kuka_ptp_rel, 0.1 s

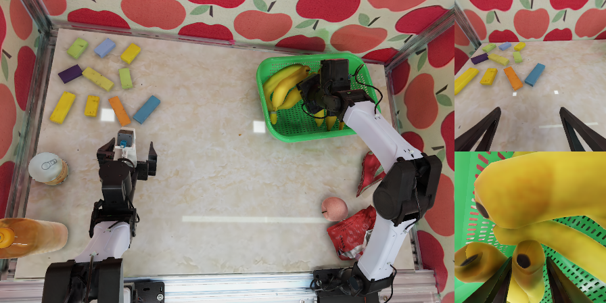R joints 10 133 104 -29 4 65, 563 -220 49, 54 1 -84, -71 -54 -46, 48. L joints 0 91 21 42 4 3, 378 287 68, 88 -8 -46, -10 -99 -1, 89. Camera 149 194 849, 26 -19 -95, -5 -98 19

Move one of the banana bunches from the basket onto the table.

R: PTP_REL {A1 0.00, A2 -0.02, A3 -0.10, A4 0.06, A5 0.00, A6 0.00}
R: GRIP(48.1)
